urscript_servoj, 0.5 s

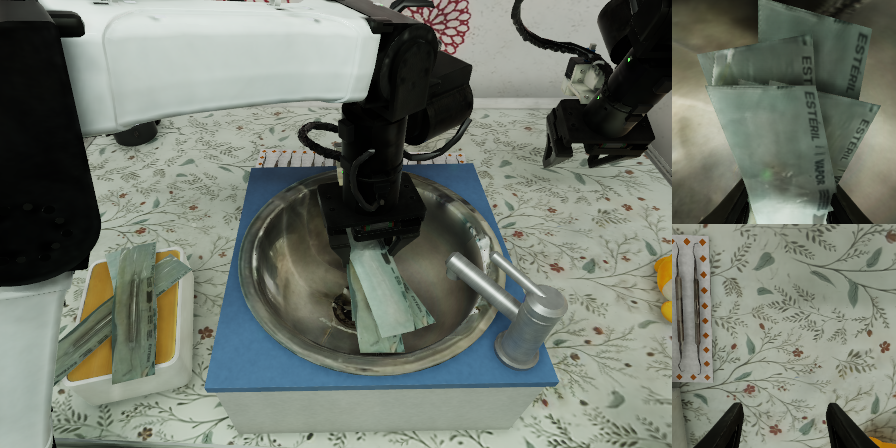R joints 0 105 85 -53 -1 0, 417 -308 120, 33 -1 -94, -1 -100 1, 59. L joints -52 119 105 -77 1 -65, 245 -9 111, -1 0 -100, 23 -97 -1, 48. Camera -71 13 486, 70 3 -72, 3 -100 -2
servoj([-0.0082, 1.8353, 1.4876, -0.9278, -0.0196, -0.0059]) # right
rq_move(93) # right
servoj([-0.8989, 2.0841, 1.8383, -1.3416, 0.0105, -1.1429]) # left
rq_move(124) # left

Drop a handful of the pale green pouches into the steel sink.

rq_move(90) # right
servoj([-0.8997, 2.0849, 1.8476, -1.3476, 0.0118, -1.1362]) # left
rq_move(125) # left
